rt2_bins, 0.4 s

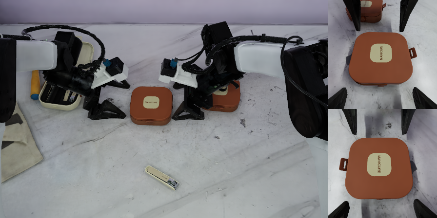R 416 -27 35, 2 66 -75, 100 -4 0, 92. L 419 113 35, -2 -82 -57, -100 2 1, 93. Camera -119 -3 724, 59 1 -80, 1 -100 -1

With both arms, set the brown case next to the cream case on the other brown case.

0 128 131 121 128 128 128 3 128 125 120 128 127 128 2
